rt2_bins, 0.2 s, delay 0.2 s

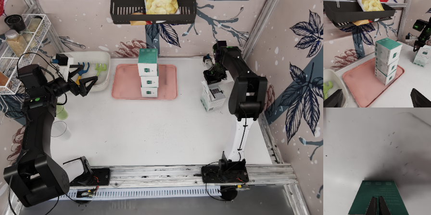R 443 -286 109, 17 8 -98, 29 -96 -3, 2. L 331 262 319, 71 -68 -19, -68 -73 2, 88. Camera -172 -15 867, 53 -2 -85, -2 -100 1

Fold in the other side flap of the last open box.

0 117 125 116 127 130 127 248 128 128 128 128 128 128 0
